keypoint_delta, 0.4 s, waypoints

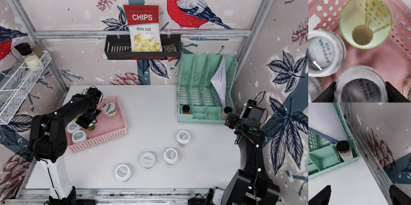R 410 689 457, 33 67 66, 89 0 -45, 85. L -374 796 535, -37 91 18, 43 0 90, 71. Camera 875, 0 76 64, 100 1 0

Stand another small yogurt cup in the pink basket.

R500500500496500502504500498 L500512499501500495503500504
